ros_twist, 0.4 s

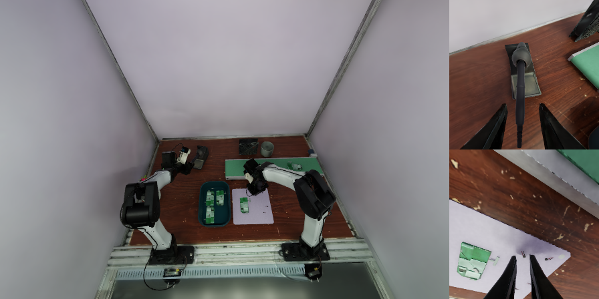R 293 -119 27, 3 2 -100, 46 -89 0, 17. L 457 267 101, 69 -34 -64, -44 -90 0, 47. Camera -106 35 898, 64 1 -77, -2 -100 -3

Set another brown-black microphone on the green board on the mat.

right_twist: {linear: {x: 0.000, y: 0.001, z: 0.001}, angular: {x: 0.01, y: 0.01, z: 0.01}}
right_gripper: {position: 0.017}
left_twist: {linear: {x: 0.000, y: 0.000, z: 0.000}, angular: {x: 0.00, y: 0.00, z: 0.00}}
left_gripper: {position: 0.048}
